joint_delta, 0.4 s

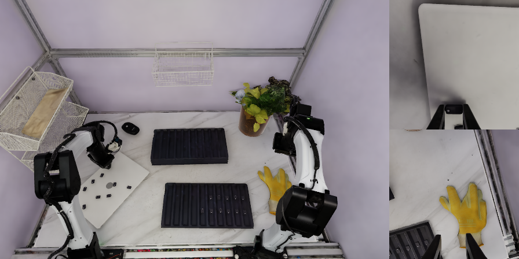R joints -19 92 94 -75 0 -1, 331 -410 212, 28 -9 -96, -30 -95 0, 27. L joints 6 116 86 -59 0 40, 379 346 31, 1 1 -100, -56 -83 -1, 17. Camera -121 -55 905, 63 -2 -77, -2 -100 0

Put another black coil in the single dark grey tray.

R500500500500500500499 L455390463504502496485
